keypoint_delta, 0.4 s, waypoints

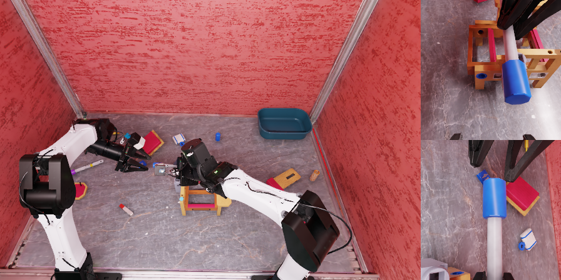R -99 696 448, -59 62 52, 3 -63 78, 10. L -211 717 474, 87 48 -9, -5 -8 -100, 41. Camera 872, 2 78 63, 100 -2 0

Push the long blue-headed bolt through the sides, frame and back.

R506518506503493512503505496 L500485494502496496502496505
